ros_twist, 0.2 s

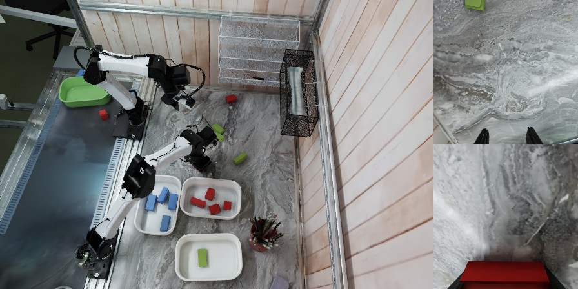R 327 94 15, 6 8 -100, 79 -61 0, 63. L 217 322 145, 23 2 -97, -49 -86 -14, 34. Camera 451 -510 1233, -4 51 -86, 100 8 0

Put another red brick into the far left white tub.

right_twist: {linear: {x: 0.010, y: -0.028, z: 0.170}, angular: {x: 0.23, y: -0.28, z: 0.22}}
right_gripper: {position: 0.049}
left_twist: {linear: {x: 0.000, y: 0.000, z: 0.000}, angular: {x: 0.00, y: 0.00, z: 0.00}}
left_gripper: {position: 0.033}
